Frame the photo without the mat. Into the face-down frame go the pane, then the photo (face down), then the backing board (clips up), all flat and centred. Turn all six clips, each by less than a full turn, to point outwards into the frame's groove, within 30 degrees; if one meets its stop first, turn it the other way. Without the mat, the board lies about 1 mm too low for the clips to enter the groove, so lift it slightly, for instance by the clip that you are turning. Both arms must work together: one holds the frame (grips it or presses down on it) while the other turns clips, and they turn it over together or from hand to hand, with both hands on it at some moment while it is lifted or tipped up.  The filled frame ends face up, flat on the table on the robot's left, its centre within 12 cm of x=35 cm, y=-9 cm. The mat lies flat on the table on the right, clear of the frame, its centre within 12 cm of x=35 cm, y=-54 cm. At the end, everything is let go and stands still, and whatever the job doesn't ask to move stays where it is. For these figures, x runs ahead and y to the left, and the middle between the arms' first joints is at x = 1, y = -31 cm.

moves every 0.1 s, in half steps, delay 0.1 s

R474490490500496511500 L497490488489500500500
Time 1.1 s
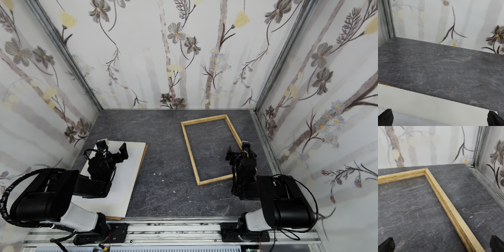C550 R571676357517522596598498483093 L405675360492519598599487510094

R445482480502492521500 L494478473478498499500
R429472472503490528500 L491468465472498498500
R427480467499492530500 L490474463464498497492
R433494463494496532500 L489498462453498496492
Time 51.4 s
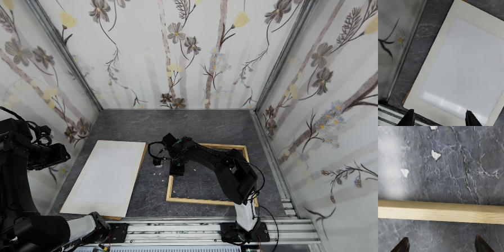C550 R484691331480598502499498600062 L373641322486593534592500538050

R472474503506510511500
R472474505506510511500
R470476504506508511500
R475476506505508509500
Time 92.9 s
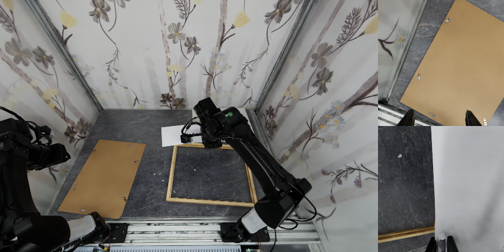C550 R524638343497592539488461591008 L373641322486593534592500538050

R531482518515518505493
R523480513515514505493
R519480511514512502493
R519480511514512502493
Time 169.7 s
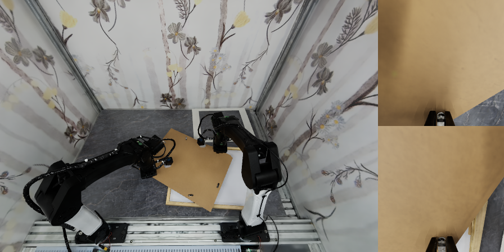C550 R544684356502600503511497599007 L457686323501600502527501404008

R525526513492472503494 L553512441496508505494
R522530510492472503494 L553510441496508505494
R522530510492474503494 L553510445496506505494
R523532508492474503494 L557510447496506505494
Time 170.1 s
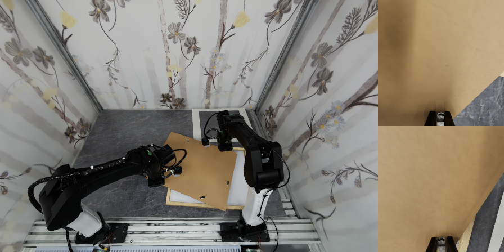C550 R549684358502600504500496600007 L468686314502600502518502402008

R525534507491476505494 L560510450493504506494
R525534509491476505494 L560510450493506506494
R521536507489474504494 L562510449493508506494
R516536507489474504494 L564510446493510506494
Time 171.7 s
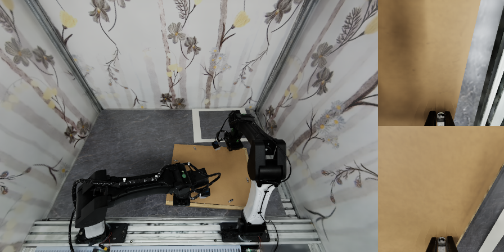C550 R561688360499600501476499597007 L495687295499600499502499400008

R492554494487496505494 L497520492490500507494
R491556491487496505494 L497520492490498507494
R491552491487496505494 L495518491491498505494
R491546491489496504494 L494516493493498506494
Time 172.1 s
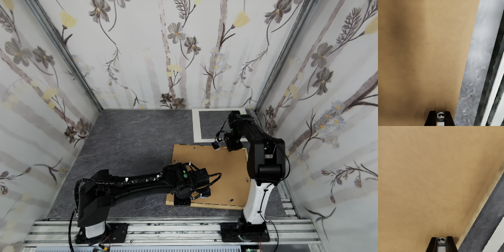C550 R561689361499600500476500597007 L496687295499600498502498400008

R491544491489496504494 L494516493493500506494
R491544491489496504494 L494516493493500506494
R491544491489496504494 L494514493493500506494
R492544490489496504494 L493514492493500506494
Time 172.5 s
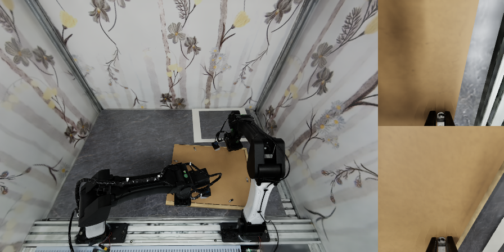C550 R561690361499600500476500597007 L496688295498600498502498400008

R492538488489498504494 L492510494494500504494
R494524489492498503494 L491504496
R494512493 L492500499
R497504497 L494500499
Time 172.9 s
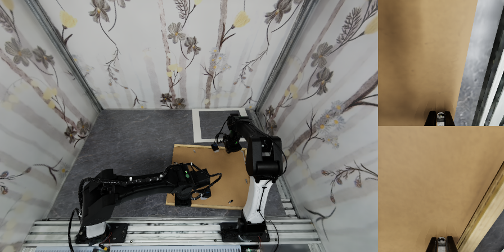C550 R560694360497600496475503597007 L496689294497600495502495400008

R497502497 L493500501
R499502497 L493500501
L495500502
L496500500
L496498500
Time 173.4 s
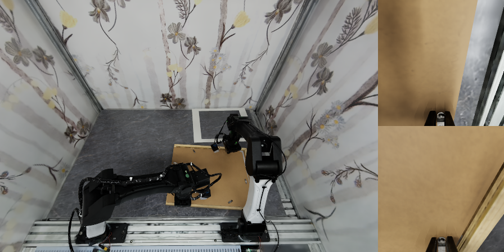C550 R560695360497600496474503597007 L496690294497600494502494400008

L496498500
L496498500
R500498496 L496496500
R500498496 L496496498
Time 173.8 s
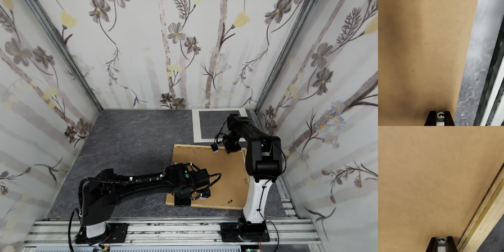C550 R560695361497600496474503597007 L495690294497600495502495400008

R500498496 L498496499
R502498496 L498496499
L498496499
L498496499
L500496500
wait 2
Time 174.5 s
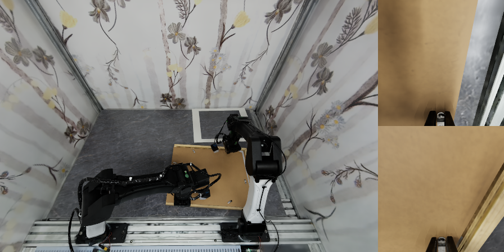C550 R560695360496600496474503597007 L495690294496600495502495400008

hold
R507498499 L506498501
R512498499 L511498500
R518498499 L515498500
R522498499 L522498501
R527498499 L526502501
R528500502 L530506501
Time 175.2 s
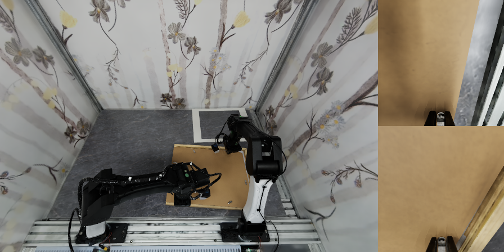C550 R560695359495600494474504596007 L495688294496600494502494400008

R526500505 L530512501
R523500508504500495494 L530514502
R519500511505500494494 L527518503
R517500512505500494494 L524520504502498496494
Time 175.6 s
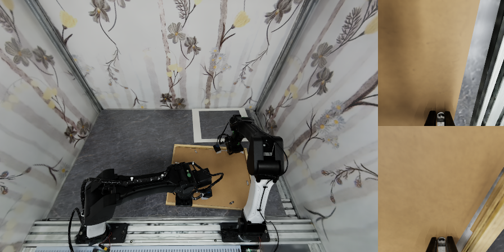C550 R563696359495600494474505596007 L497688294496600494502494400008

R516500514503500493494 L522522505
R517502516504500491494 L523524508
R518502519504502491494 L523526513502498495494
R516502523504502491494 L523528517502498495494
R515502529504502491494 L524530520501498494494
R516504532504502491494 L522530523501498494494
R514504533504502491494 L521528522501500494494
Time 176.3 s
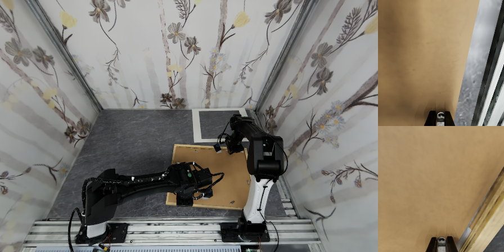C550 R563695360496600494474505596007 L498689294497600494502494400008

R514504533503502493494 L518528523
R512504532503502493494 L519528522
R512504532506502492494 L519528522
R512504527506502492494 L516530518503500497494
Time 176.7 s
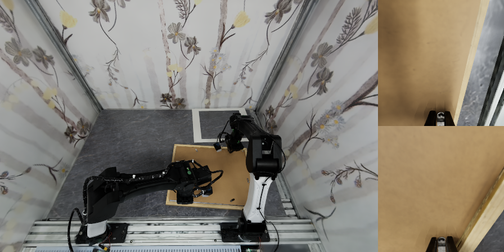C550 R564696362497600493474506596007 L498690297498600494502494400008

R511502525508502493494 L517532516
R510502526510502493494 L518536515506500496494
R508504526510502493494 L516538514506500496494
R508504526512502492494 L515540516508500497494
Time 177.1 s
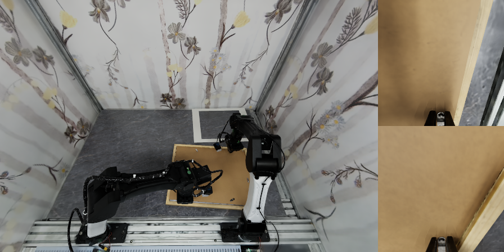C550 R564696362497600494474506596007 L498691297499600495502495400008

R507504523511502494494 L513538515508500497494
R505504518511502494494 L509538513509500500494
R505502518513502495494 L510536511510500498494
R504500515513502495494 L509534509509500500494
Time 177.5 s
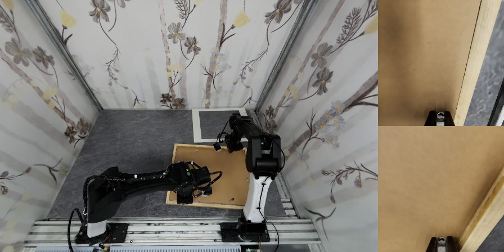C550 R564697363498600495473504596007 L498693298500600496502496400008

R503498512513502495494 L508532506509500500494
R503498512511502494494 L508526506507498499494
R502498514509502495494 L507522508507498499494
R502496514509502495494 L508518506
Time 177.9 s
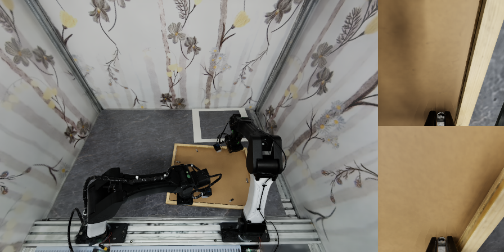C550 R564697363498600498473502596007 L498695298500600499501499400008

R503496512509502495494 L508516506
R503496512509502495494 L508516506
R503496512506502496494 L508516506
R502496510504502495494 L507514508
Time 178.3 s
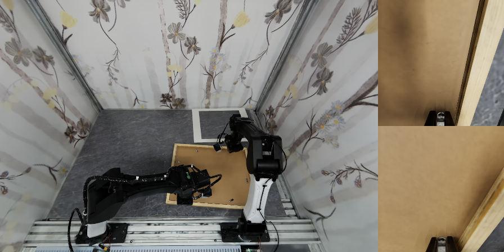C550 R564697363499600499473501596007 L498696298500600499501499400008

R502496510 L508512506
R505496509 L508510506
R503496508 L506510505
R503496508 L505508504
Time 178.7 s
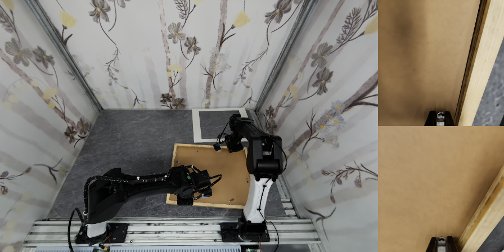C550 R564697363499600499474500597007 L499697298500600500502500400008

R502498505 L503504503
R503498503 L503502503
R501498503 L503502503
R503498503 L503502503
R503498503
R501498503
R501498503
hold
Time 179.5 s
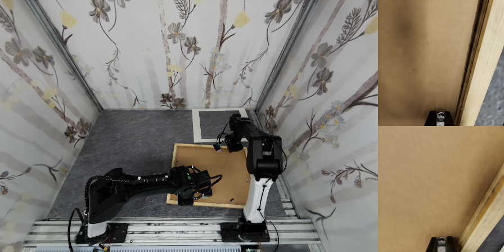C550 R564697364499600500475500597007 L499697298500600500502500400008

hold
hold
hold
hold
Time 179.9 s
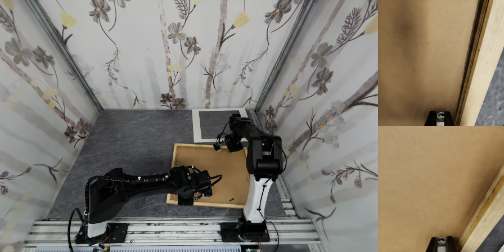C550 R564697364500600500474500597007 L499697298500600500502500400008

hold
R502498501500500500515 L502500501500500500515
R502498501500500500515 L502498501500500500515
R502498501501502503512 L501500498498500499512
R495500502501502507500 L499500493
R491488505505500509500 L502488495498500495500
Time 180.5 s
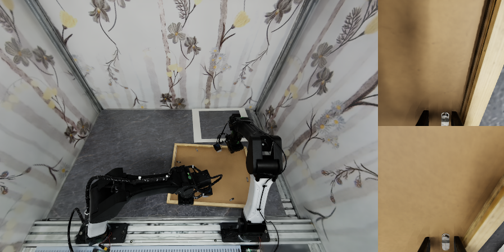C550 R566697364503600500474501597020 L499697299500600502503502400021

R490474508509500509500 L504474495500500491500
R491462511513500506500 L508462497501500487500
R492452514516500507500 L510450498502500486500
R491460509512500508509 L502442525505492485510
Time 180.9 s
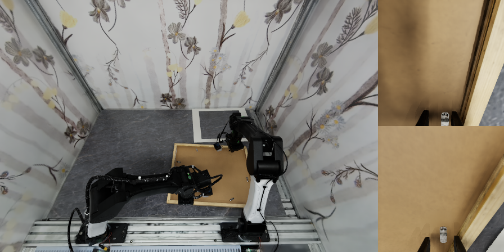C550 R566694365504600504474497597020 L499697299500600502503502400021

R491474496504500506509 L493436554505484485510
R491488487495500506505 L491434564507482485505
R491498481492500507500 L488440580507476485500
R491498481492500507500 L491444584508476486500
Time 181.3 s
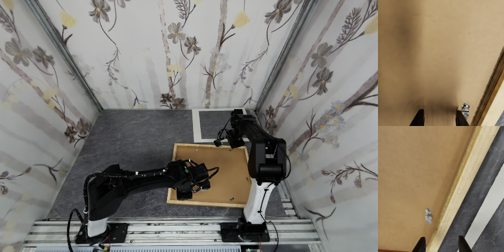C550 R566689369504599512474490596029 L497695306501600503510503401030

R490502478490500507500 L490450585510476487500
R490502478490500507500 L495456566509482489500
R490502478491530509500 L490466566509480491500
R493504477492560514500 L489472572508478493500
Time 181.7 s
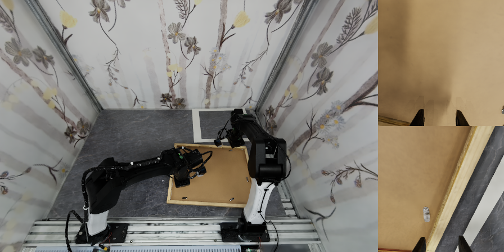C550 R566689369504599512475490596029 L494692318504600505522504402030

R491504481493584515500 L487474586508474493500
R490502482494570513500 L489478572507478494500
R490502482495578515500 L484478574509476495500
R492502483495586515500 L484476574509476495500
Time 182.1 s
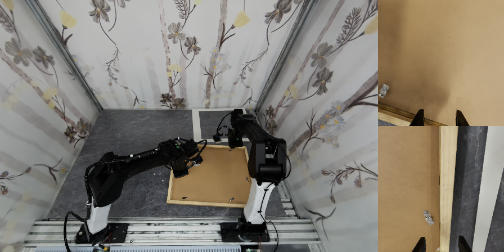C550 R566689368504599511507489599029 L492692329504600507532506406030

R491502485495598515500 L486474586510472493500
R490502484495578515500 L488476569509478495500
R490502484495582515500 L484476574509474495500
R491502487495588515500 L483476576509474495500
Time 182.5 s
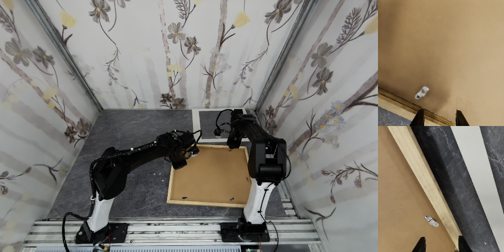C550 R565689367504599509546490588029 L489692340504599510543507410030

R491502487497598516500 L482476588509472495500
R490502489498578514500 L486476570509476495500
R499502462497560512500 L481476572508474497500
R510502439498544510500 L480474574508474497500
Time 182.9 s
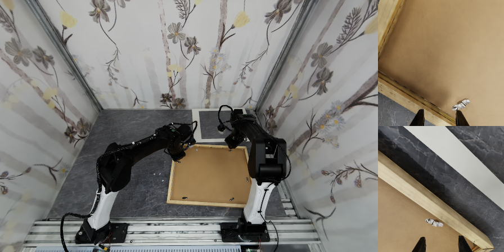C550 R565689367505600509577491563029 L486692352503599512553508416030

R519504414499538508500 L480474588511472496500
R517504433500528509500 L483474567509476495500
R515506437501526507500 L485476539506450492500
R517510433501526507500 L493474515503426488500
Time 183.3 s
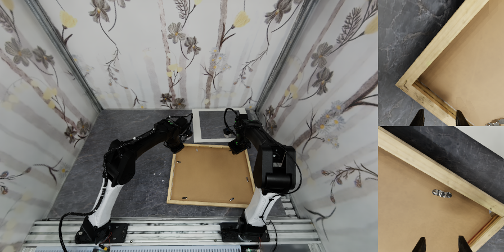C550 R569688357505600508587492549029 L483692363503599514563509423030

R520514417499528506500 L500472509503408484500
R524510412501530507500 L506472507503396479500
R525508415504530506500 L507474508503388479500
R524512417502528505500 L507474508503388479500
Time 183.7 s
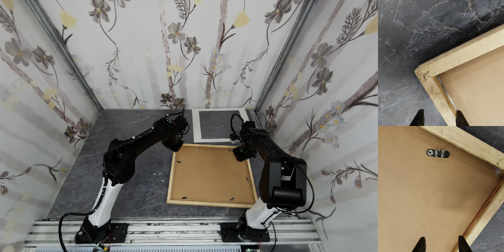C550 R573687345506599509593491536029 L482692364502599514589505455030

R523514416501530507500 L507478508503418484500
R523516416499530506500 L506482507505448489500
R523516416499528506500 L506484507506472492500
R522514413499528506500 L506484507507484494500
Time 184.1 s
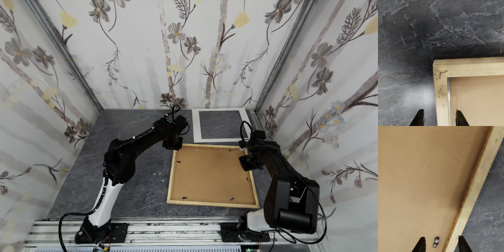C550 R579687332507599511597491521029 L482692364501599514600500490030

R521516415499526506500 L506484507506490496500
R516518421497524507500 L505484504506494496500
R507518435497518507500 L505484504506496496500
R501522444494514508500 L505484504506496496500
